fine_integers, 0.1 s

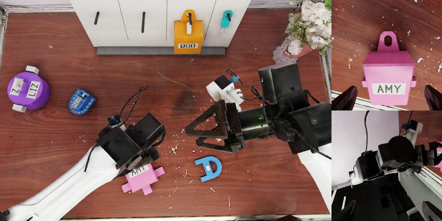R 242 -69 313, -13 95 -30, -14 -31 -94, 90. L 210 87 86, -2 0 -100, 39 -92 -1, 95. Camera 159 2 859, 24 -1 -97, -2 -100 1
24202,-6850,31275,-18765,403,2239,8960,21039,8681,8558,-30746,-6277,328,9502

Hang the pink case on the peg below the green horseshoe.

24206,-6845,31278,-18748,397,2251,9046,21026,8688,7987,-30757,-6295,289,9568
